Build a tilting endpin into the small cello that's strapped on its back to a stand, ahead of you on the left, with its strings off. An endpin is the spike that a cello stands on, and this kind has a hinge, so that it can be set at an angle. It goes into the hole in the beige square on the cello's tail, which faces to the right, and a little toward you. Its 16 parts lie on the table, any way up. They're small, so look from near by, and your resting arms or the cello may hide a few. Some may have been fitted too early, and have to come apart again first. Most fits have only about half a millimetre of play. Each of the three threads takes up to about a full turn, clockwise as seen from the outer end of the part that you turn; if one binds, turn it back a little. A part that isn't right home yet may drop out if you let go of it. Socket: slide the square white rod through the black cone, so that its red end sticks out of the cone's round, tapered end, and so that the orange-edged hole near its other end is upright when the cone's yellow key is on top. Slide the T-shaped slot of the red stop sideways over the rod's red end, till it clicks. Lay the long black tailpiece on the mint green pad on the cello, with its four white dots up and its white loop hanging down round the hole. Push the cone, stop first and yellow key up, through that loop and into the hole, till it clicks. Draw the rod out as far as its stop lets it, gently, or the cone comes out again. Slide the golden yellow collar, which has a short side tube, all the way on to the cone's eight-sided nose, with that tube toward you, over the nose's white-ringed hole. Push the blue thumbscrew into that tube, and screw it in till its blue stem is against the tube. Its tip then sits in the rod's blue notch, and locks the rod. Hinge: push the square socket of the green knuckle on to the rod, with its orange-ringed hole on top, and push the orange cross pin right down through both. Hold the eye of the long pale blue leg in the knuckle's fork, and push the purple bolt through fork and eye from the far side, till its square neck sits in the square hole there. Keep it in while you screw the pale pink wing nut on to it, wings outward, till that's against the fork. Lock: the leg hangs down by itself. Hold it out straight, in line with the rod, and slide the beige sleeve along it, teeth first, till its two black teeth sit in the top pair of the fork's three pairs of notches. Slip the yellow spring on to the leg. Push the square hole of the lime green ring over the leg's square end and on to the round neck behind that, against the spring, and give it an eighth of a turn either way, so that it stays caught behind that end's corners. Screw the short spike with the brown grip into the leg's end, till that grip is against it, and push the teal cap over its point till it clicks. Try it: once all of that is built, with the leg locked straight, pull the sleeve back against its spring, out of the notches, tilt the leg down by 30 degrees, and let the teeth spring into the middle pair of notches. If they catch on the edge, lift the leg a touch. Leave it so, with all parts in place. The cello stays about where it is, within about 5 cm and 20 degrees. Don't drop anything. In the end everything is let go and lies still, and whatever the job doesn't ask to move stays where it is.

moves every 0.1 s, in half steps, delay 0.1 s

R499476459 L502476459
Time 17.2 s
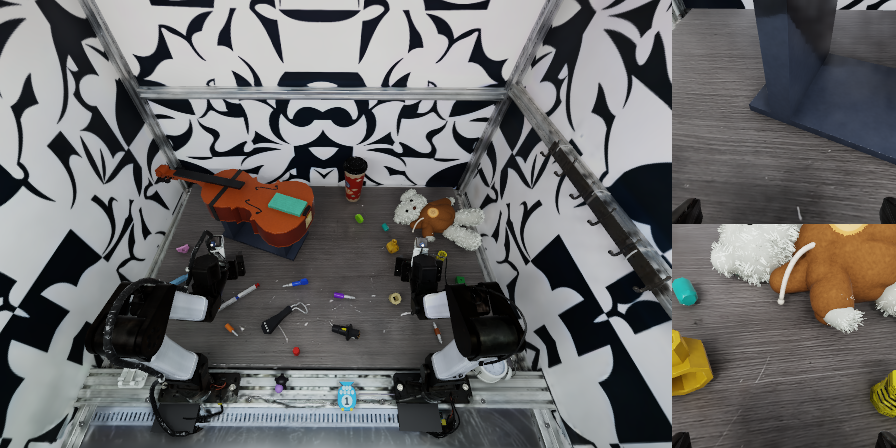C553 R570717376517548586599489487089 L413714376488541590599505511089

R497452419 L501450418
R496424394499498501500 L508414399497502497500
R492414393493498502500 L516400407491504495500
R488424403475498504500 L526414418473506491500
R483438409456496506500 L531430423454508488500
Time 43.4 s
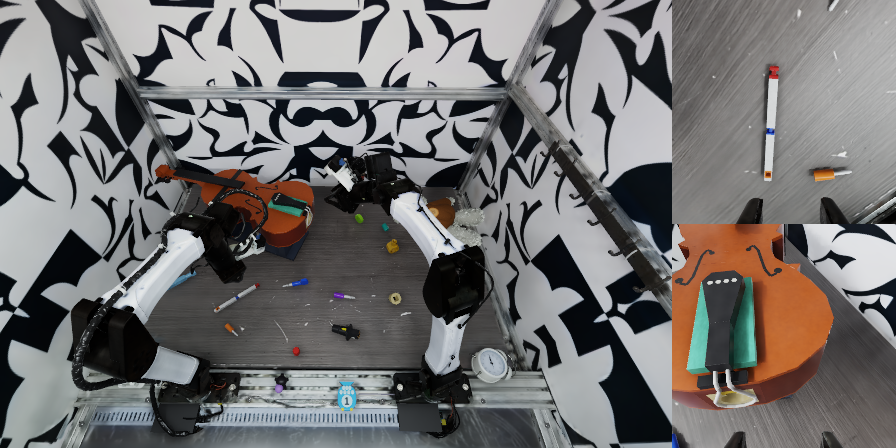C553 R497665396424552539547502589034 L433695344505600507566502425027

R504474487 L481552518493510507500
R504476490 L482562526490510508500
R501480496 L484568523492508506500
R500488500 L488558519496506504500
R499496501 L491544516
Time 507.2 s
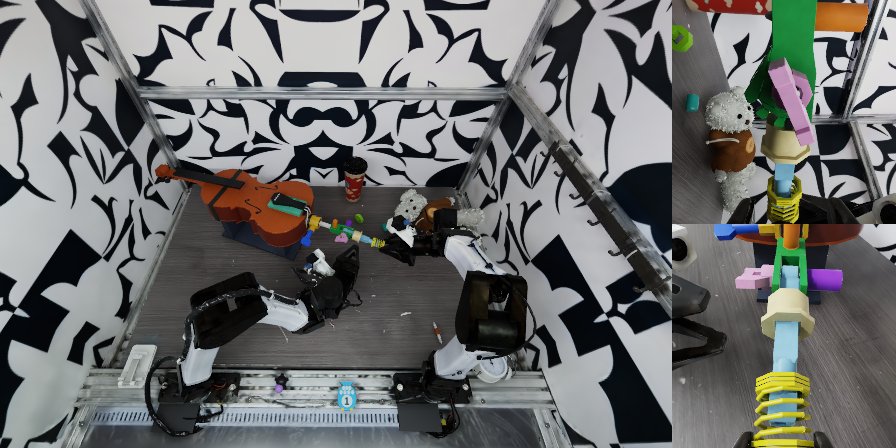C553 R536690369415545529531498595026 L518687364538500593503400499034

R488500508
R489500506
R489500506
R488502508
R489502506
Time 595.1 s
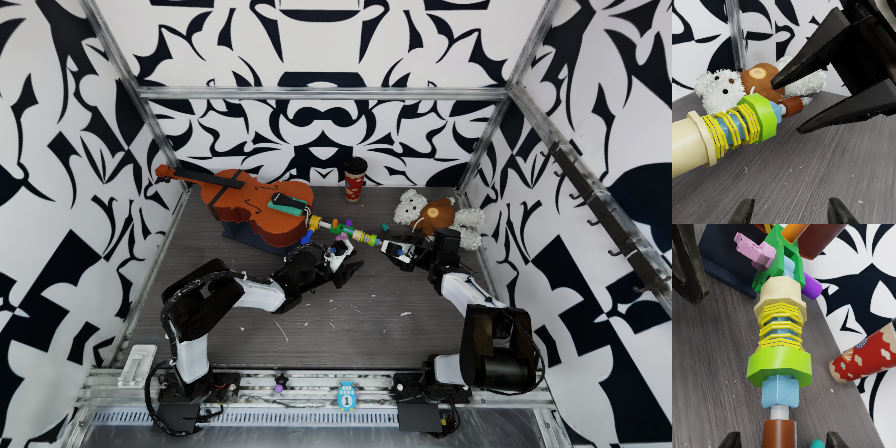C553 R539691371427535559529438573039 L521691360586511550550501414034

R492494500495496506461
R493490502497496506461
R494492503497496506483
R493494502499496504486
R494494500500496503486
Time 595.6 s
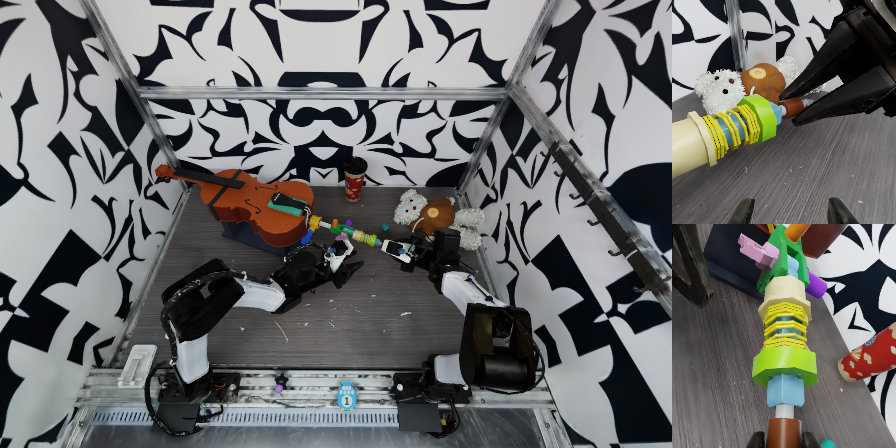C553 R539691370426536557530442576016 L521691360586511550550501414034

R496492502501498501486
R497494500
R497494500
R497494500
R497494500
R497494500
R497494500
R497496500
R497496500
R497496500
R497496500
R499496501
R499496501
R497496500
R497496500
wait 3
R496496499489496506490
R493496499474494511490
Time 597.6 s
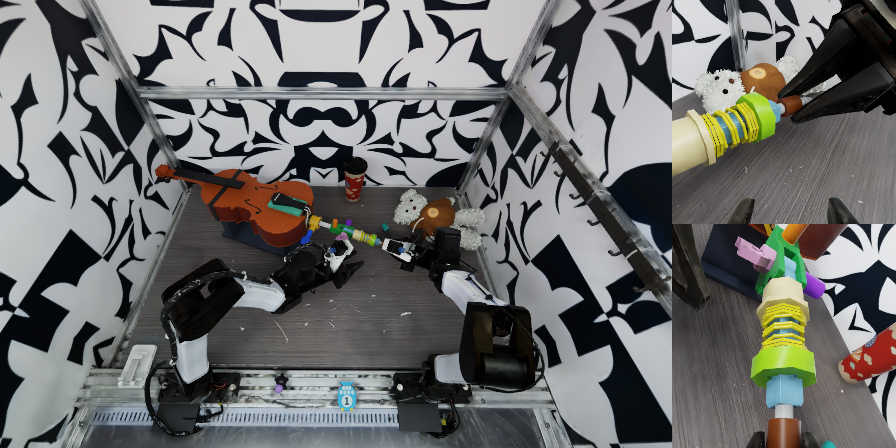C553 R539690371425535556531443576015 L521691360586511550550501414034

R491498498461494516490
R490502491450492520490
R489504488449492521490
R489502488446492521490
R489502488446494521490
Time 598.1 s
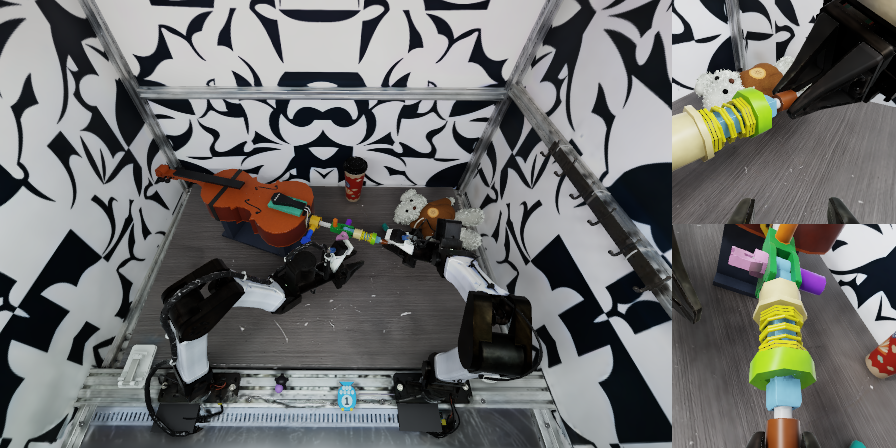C553 R539690372422541547532463587015 L521691360586511550550501414034

R488502486445494523490
R488502486445494523490
R489500488445494523490
R489500488446494524490
R488500486446494524490
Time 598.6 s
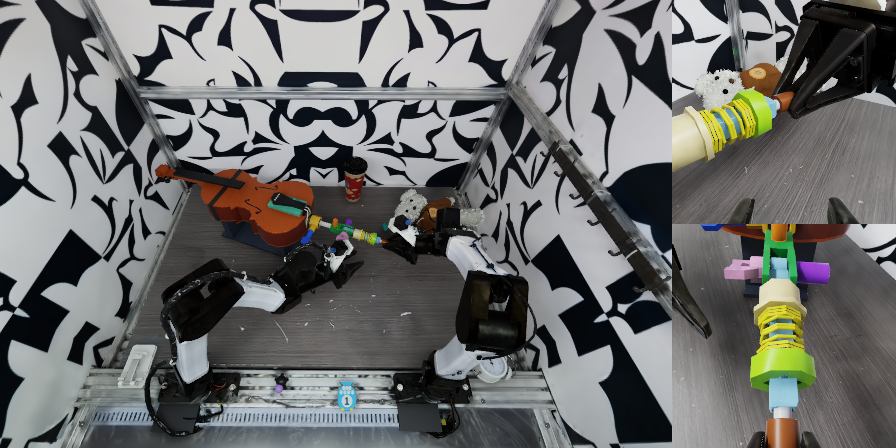C553 R539690371417545531532495594015 L521691360586511550550501414034

R488500489447494523490
R488498489447494523490
R488498489449494524490
R488498489450496525490
R488498489449496527490
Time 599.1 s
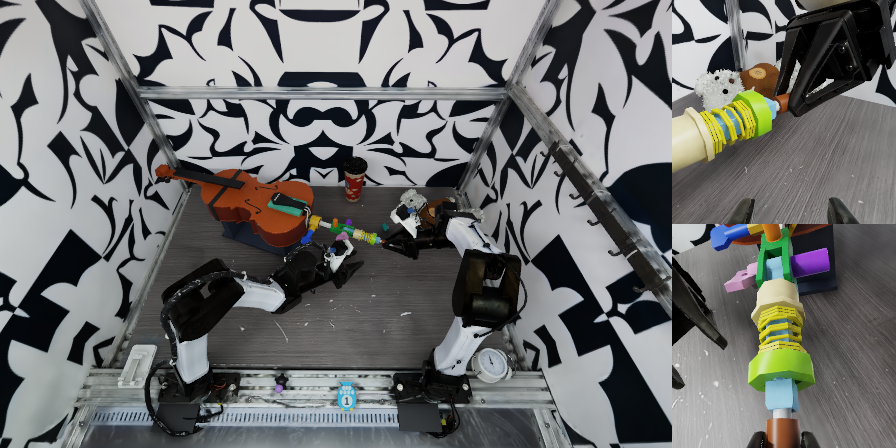C553 R538690371412545515530528591015 L521691360586511550550501414034

R488496489446496527490
R491498489445496526490
R492500488443498524490
R494500489457500521490
R494498489471502517490
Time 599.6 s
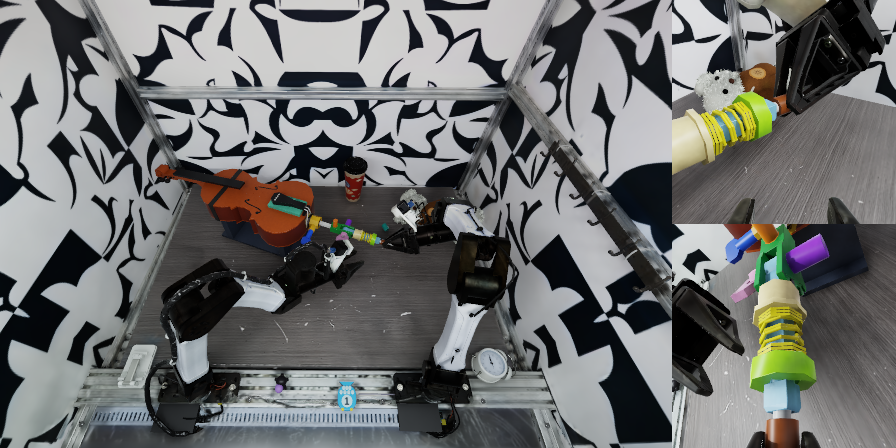C553 R538690370408539500524555580015 L521691360586511550550501414034

R495498490482502514490
R495500493486502512490
R495500493486502512490
R495500493486504512490
R495500493486504512490
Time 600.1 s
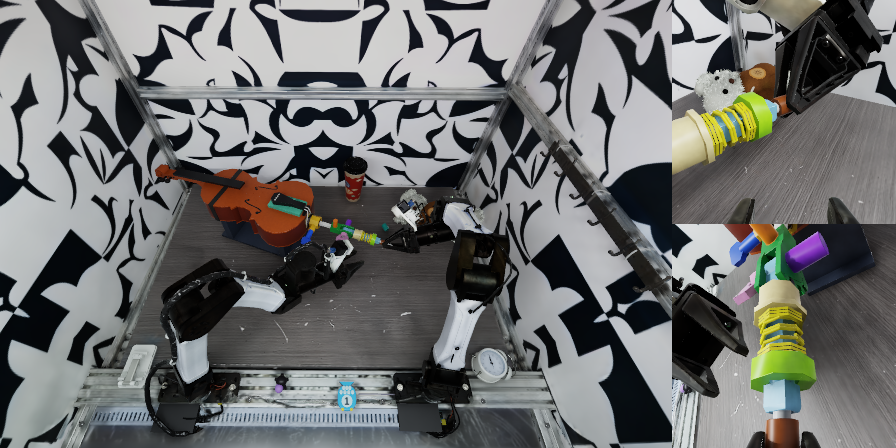C553 R538690370407538499522558578015 L521691360586511550550501414034

R495500493488504511490
R497500497495502506526
R500500500500500500526
R499500499516500501521
R501504490524500497500
R505504480531502493500
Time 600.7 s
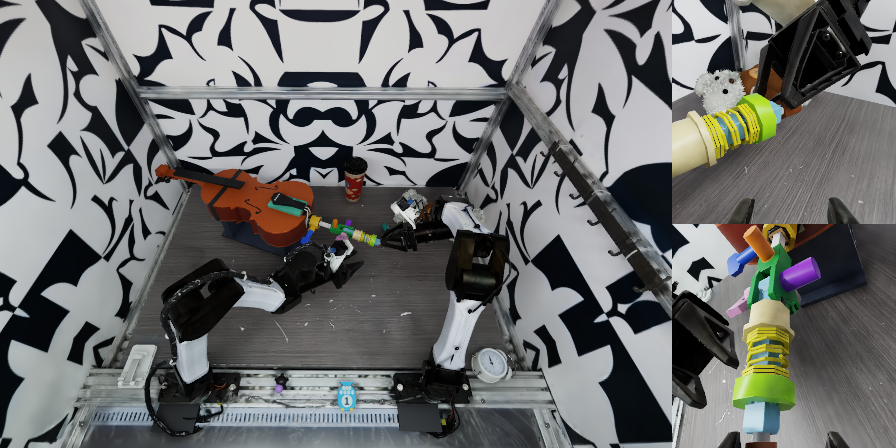C553 R537690373407536503522550584040 L521691360586511550550501414034

R504502477536502487500
R506502481537504482500
R508510485537506482500
R511520488536508478500
R514526488534508477500
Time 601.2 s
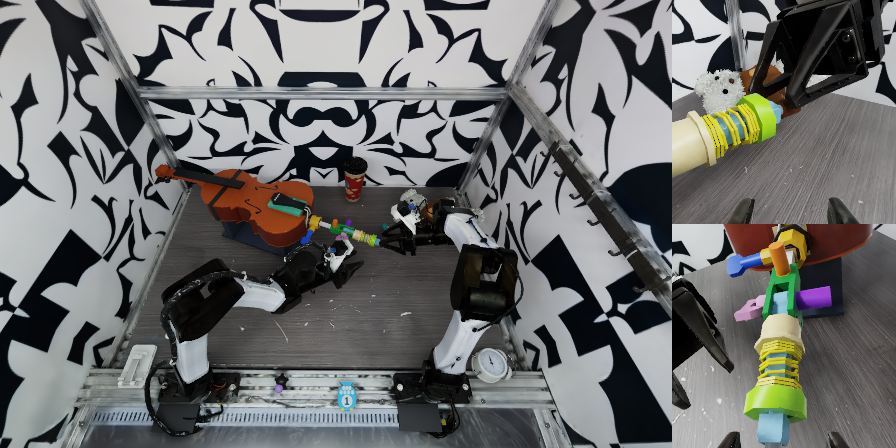C553 R536687372408536515524520595040 L521691360586511550550501414034

R515528492537510474500
R515530495537510474500
R517532496538512473500
R517532499540514474500
R518532500540516474500
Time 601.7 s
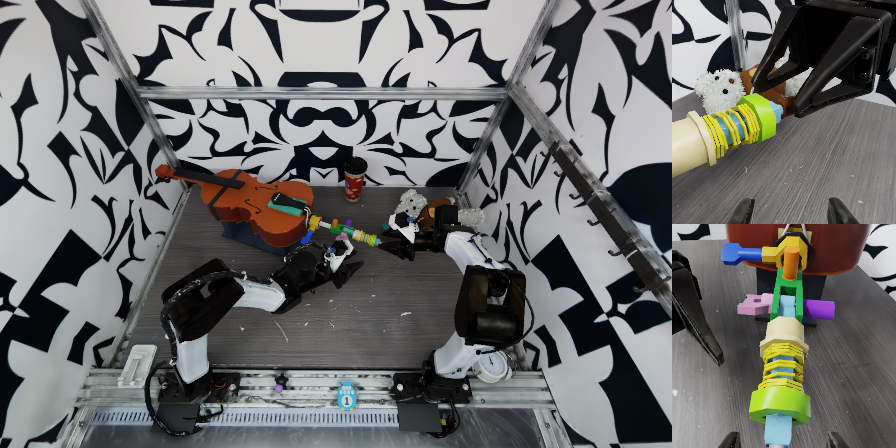C553 R535686371412537529526489596040 L521691360586511550550501414034

R520530502540516474500
R520528507541518475500
R520528507541518475500
R520528507543518477500
R523526510544520475500
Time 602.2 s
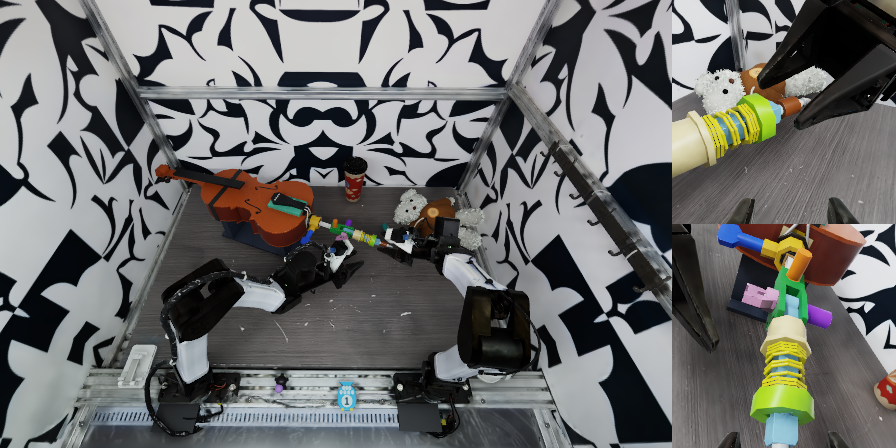C553 R535687370416533542527457586040 L521691360586511550550501414034

R525524511546520476500
R523522513547520475500
R523520513550520475500
R523520513550522475500
R525518514551522476500
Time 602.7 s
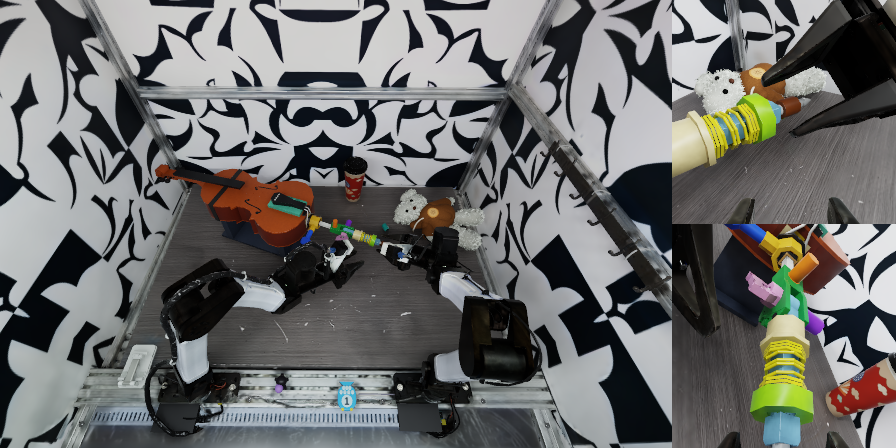C553 R535688370419525554524431568040 L521691360586511550550501414034

R526514516553524477500
R526512516553524477500
R526518516551524479500
R528522517548524479500
R528520517550526480500
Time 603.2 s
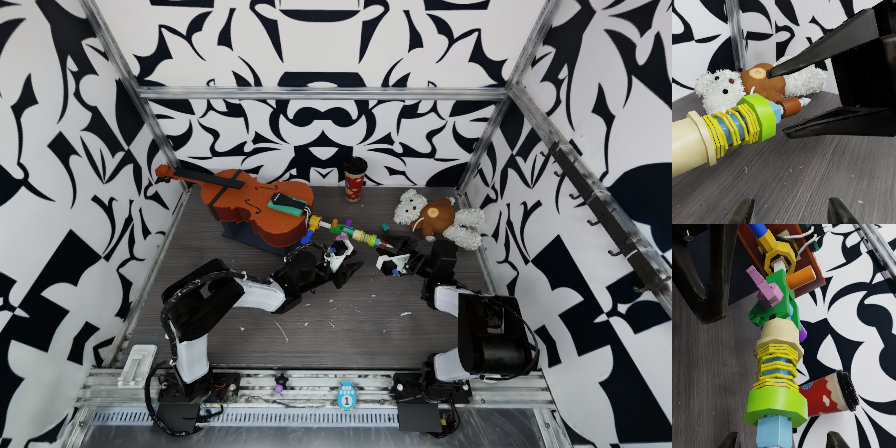C553 R535687370422511562519410540040 L521691360586511550550501414034

R526514516551526482500
R528510514553526480500
R529508513537524485500
R529504513525524490500
R527506511511522494500
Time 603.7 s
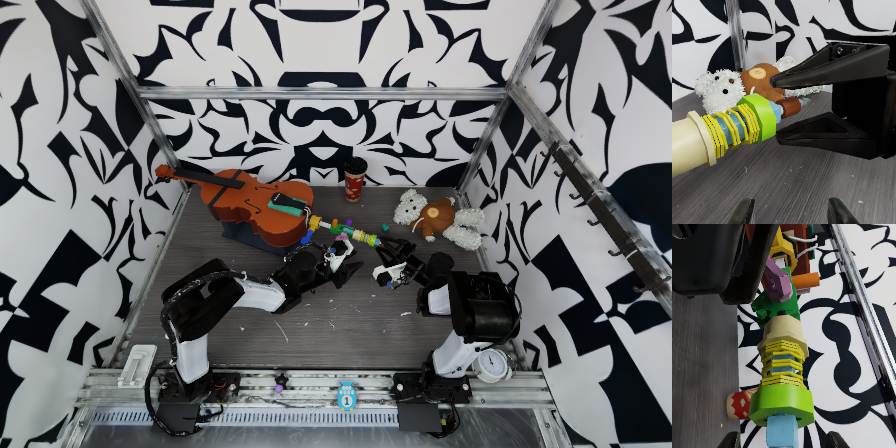C553 R534688371424498565512401511040 L521691360586511550550501414034

R527518511500522497500
R527530511491522498500
R529532513490522499500
R526530513490520499500
R522522514492518500500
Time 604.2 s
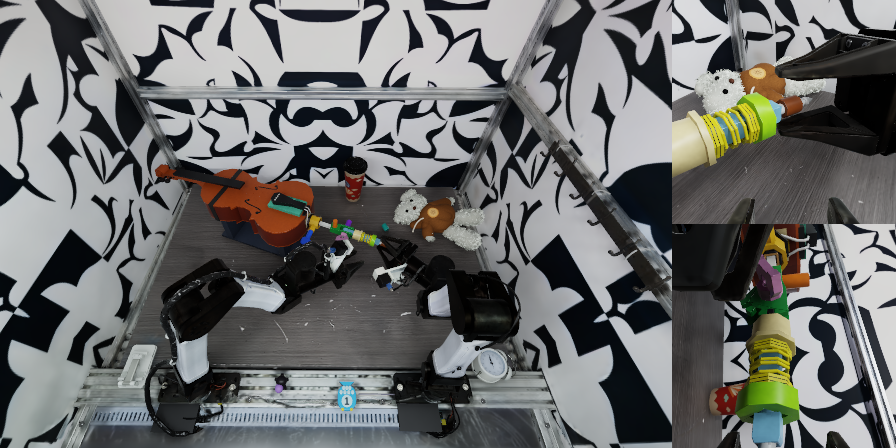C553 R535687371426496567510401505040 L521691360586511550550501414034

R516512512494514500500
R512508508497508500500
R507506504
R501506501
hold
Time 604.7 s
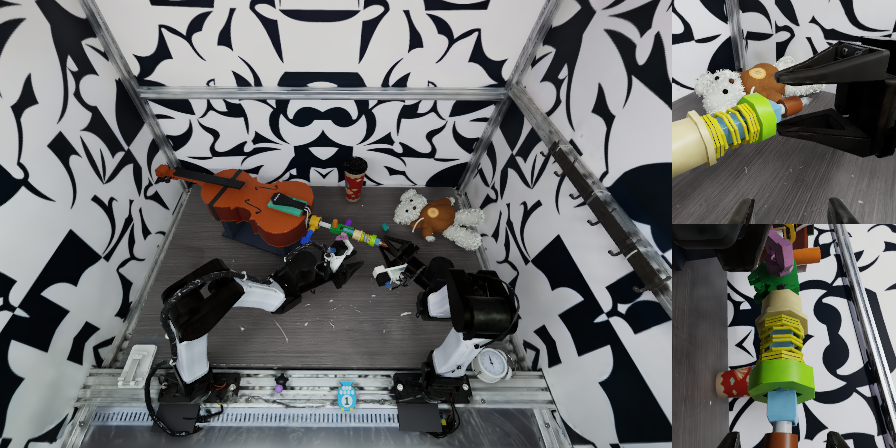C553 R537689372431497572511401506040 L521691360586511550550501414034

hold
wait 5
R501500496499504499500
R504500493499508499500
R504498493499508499500
R506488497504506498500
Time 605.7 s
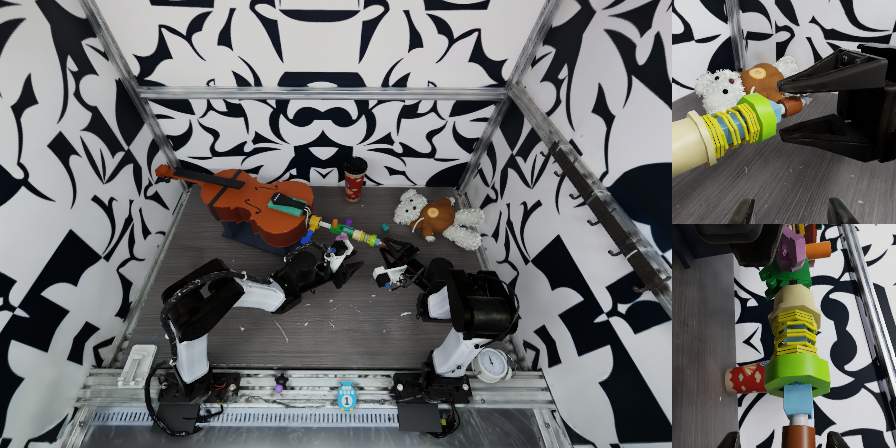C553 R538692372432500573511401510040 L521691360586511550550501414034

R504482501507504498500
R501484501506502500500
R500484500506502500461
R500484500506502500461
R500488500504502498483
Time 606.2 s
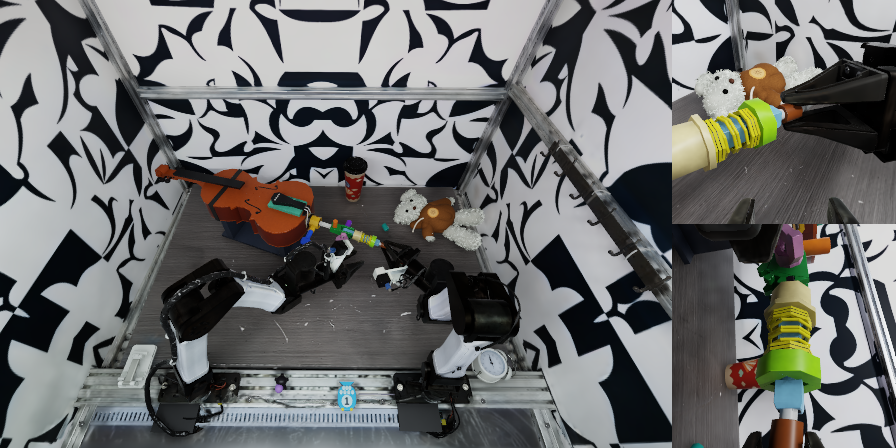C553 R539690372433499574510401508017 L521691360586511550550501414034

R500498500500502500486
R500498500500500500486
R499498499500500500486
hold
hold
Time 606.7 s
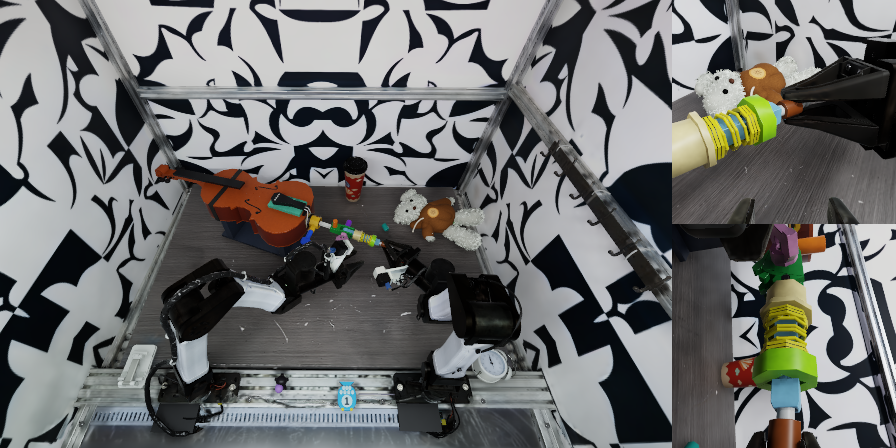C553 R539690372434499575510401508015 L521691360586511550550501414034

hold
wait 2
R496498499493498502490
R496498499485496502490
R494498497478494504490
R493500499473492506490
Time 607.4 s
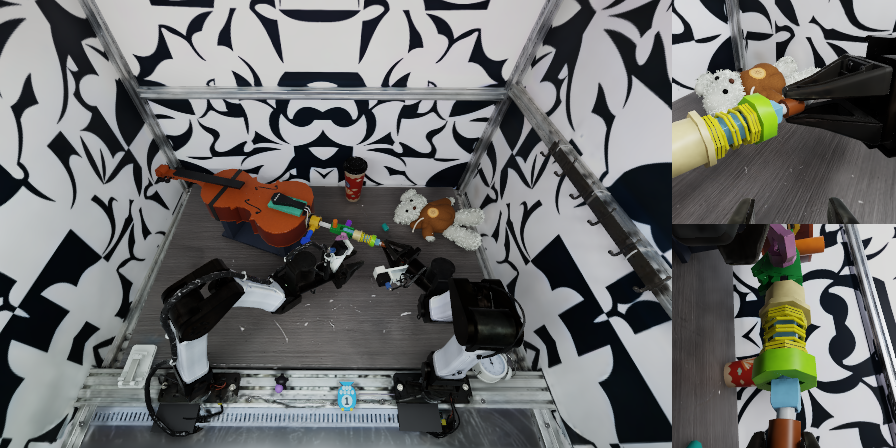C553 R539689371434502575510401511015 L521691360586511550550501414034

R493504502464490510490
R493506502454490515490
R494506500447490520490
R494506497443490521490
R493508496440490521490
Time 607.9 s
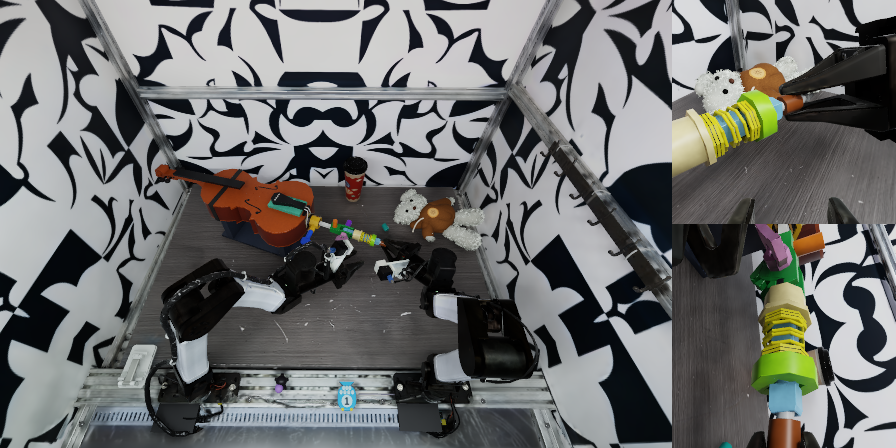C553 R538689371432514572514406531015 L521691360586511550550501414034

R493506496439488523490
R491506492440488524490
R492506490439488526490
R491504489439490526490
R491500489440490524490
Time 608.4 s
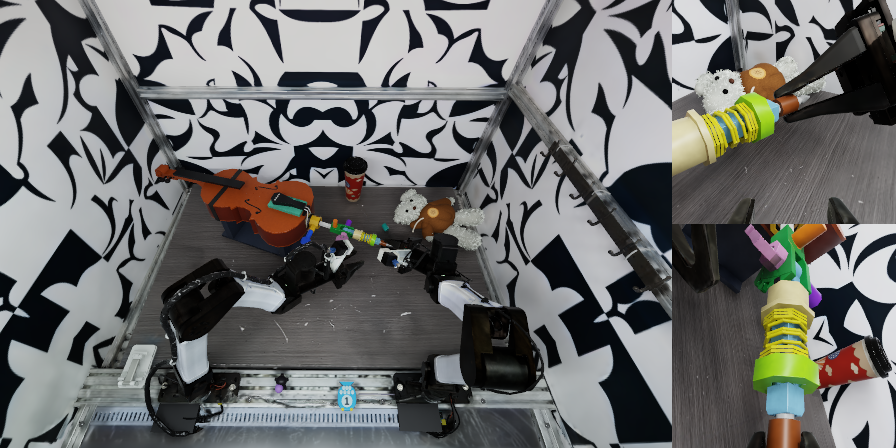C553 R538690372428529564522423560015 L521691360586511550550501414034

R491500489441490527490
R491502489441490527490
R489506488438490527490
R491504486438490527490
R491502486439490529490
